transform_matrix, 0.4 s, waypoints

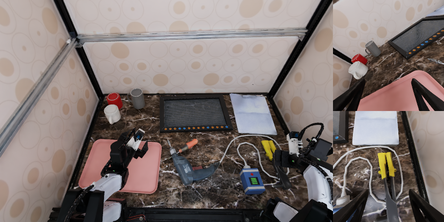R 239 -422 109, 59 -11 -80, -12 -99 5, 85. L 327 257 129, 93 -23 -30, -34 -84 -43, 94. Camera -143 84 877, 65 3 -76, 2 -100 -3
right matrix: 0.794 -0.124 0.595 0.239 -0.070 -0.991 -0.113 -0.422 0.603 0.048 -0.796 0.109; gripper: 0.085
left matrix: 0.153 -0.342 0.927 0.327 -0.498 -0.837 -0.226 0.257 0.853 -0.427 -0.299 0.129; gripper: 0.094

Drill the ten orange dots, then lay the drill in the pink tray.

right matrix: 0.876 -0.008 0.483 0.201 -0.012 -1.000 0.003 -0.427 0.483 -0.009 -0.876 0.116; gripper: 0.079
left matrix: 0.084 -0.547 0.833 0.312 -0.665 -0.654 -0.362 0.226 0.742 -0.523 -0.419 0.126
